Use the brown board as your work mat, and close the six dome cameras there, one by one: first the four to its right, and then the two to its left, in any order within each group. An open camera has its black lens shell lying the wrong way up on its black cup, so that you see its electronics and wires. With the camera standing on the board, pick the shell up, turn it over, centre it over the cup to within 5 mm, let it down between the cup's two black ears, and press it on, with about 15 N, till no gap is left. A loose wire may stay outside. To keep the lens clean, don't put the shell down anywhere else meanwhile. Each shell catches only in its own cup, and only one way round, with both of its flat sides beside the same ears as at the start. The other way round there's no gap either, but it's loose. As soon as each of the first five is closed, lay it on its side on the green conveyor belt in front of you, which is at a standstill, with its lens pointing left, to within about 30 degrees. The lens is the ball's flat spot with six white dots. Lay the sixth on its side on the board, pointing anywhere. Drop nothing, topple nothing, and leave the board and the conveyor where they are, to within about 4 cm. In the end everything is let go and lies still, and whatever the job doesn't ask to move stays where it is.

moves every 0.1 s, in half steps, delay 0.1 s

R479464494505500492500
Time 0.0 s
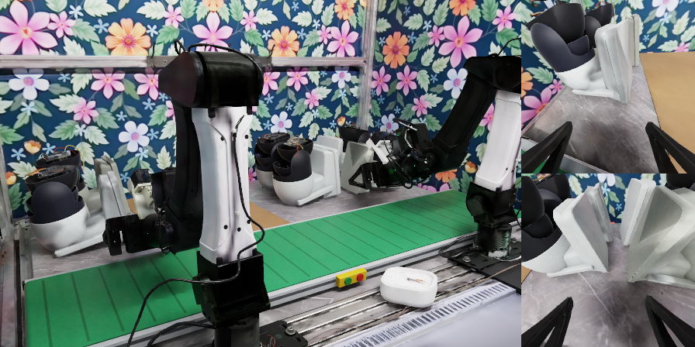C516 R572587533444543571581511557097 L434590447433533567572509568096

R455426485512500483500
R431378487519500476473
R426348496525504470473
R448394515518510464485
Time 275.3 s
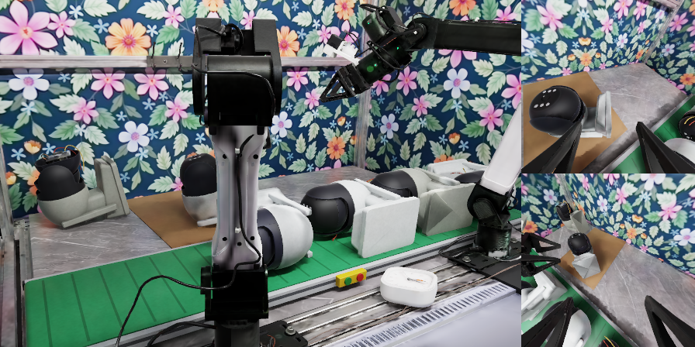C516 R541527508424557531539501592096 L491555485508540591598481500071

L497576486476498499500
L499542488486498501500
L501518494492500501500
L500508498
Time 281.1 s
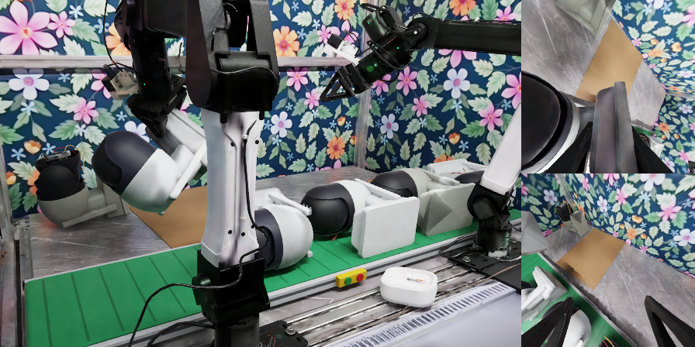C516 R541527508424557532539501592096 L452539455498583556536448578040

L489552378464460440490
L499570393461460435490
L506580402461458433490
L518588409461456430490
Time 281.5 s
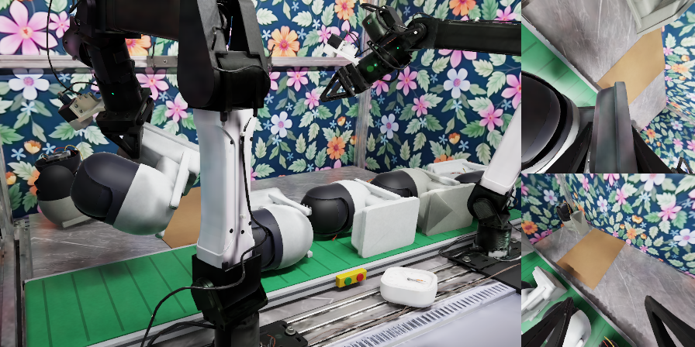C516 R541527508424557532539501592096 L444546438507590542504457590040

L527596414459454427490
L538602424458452423490
L545600432458450423490
L550594443459454427490
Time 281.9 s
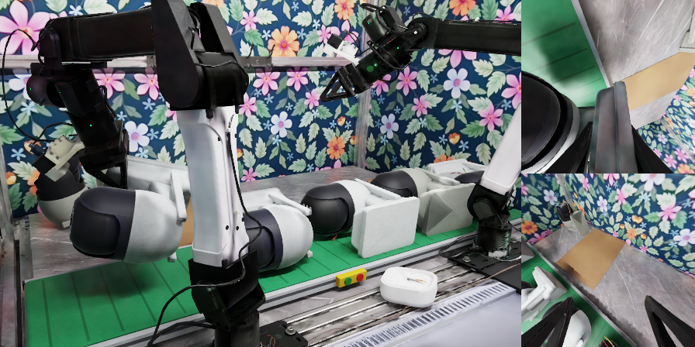C516 R541527508424557532539501592096 L440561428522593530475475594040

L551586451463458434490
L546572463471470447490
L541562470478480457490
L545534475483486466490
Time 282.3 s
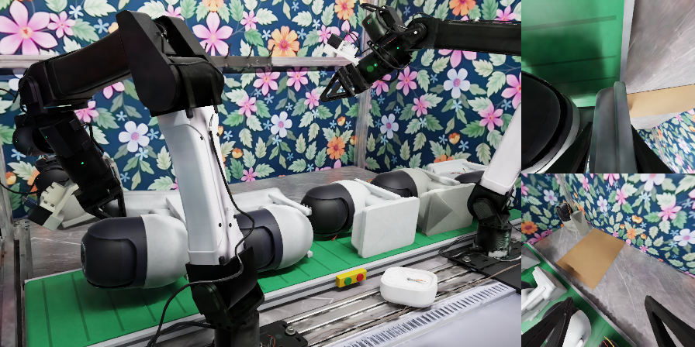C516 R541527508424557532539501592096 L439575425534591523457493590040

L549514473485490468490
L557500470485490468490
L562498466485490466490
L564496467486492464490
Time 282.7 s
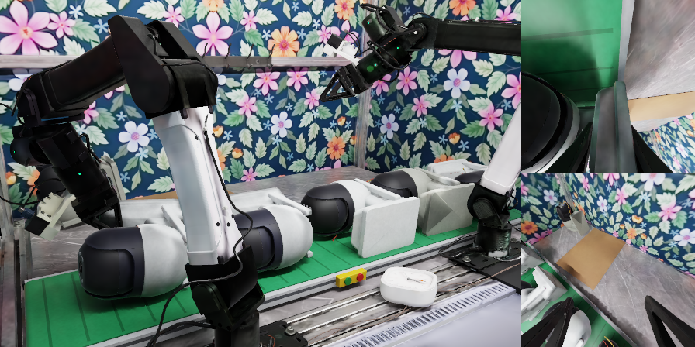C516 R541527508424557532539501592096 L437579426533591524456492589040

L564496467484492464490
L562492468485492466490
L557490472487494468490
L551502475489496473490
